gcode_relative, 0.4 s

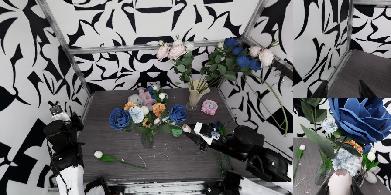R 166 -83 357, 58 80 -17, 79 -50 37, 23. L 279 436 325, 88 41 -23, 43 -91 0, 41. Camera -75 68 824, 67 0 -74, -4 -100 -3

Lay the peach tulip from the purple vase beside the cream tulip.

T1 G91 G1 X-33.3 Y45.7 Z-12.7 A-8.2 B6.6 C-2.0 S20.9
T2 G91 G1 X0.0 Y0.0 Z0.0 A0.0 B0.0 C0.0 S40.2
